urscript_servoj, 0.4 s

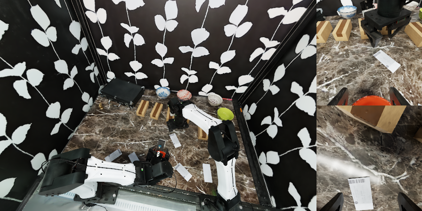R joints 32 124 101 -64 1 11, 372 -86 55, 6 1 -100, 33 -94 1, 73. L joints -76 88 39 5 -54 -37, 211 3 112, 87 -22 -44, -25 -97 -2, 60. Camera -61 19 797, 64 2 -77, 7 -100 3
servoj([0.5577, 2.1660, 1.7670, -1.1105, 0.0250, 0.1918]) # right
rq_move(52) # right
servoj([-1.3321, 1.5414, 0.6886, 0.0816, -0.9365, -0.6417]) # left
rq_move(88) # left

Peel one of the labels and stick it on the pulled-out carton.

servoj([0.5931, 2.2447, 1.8203, -1.1566, 0.0068, 0.1343]) # right
rq_move(53) # right
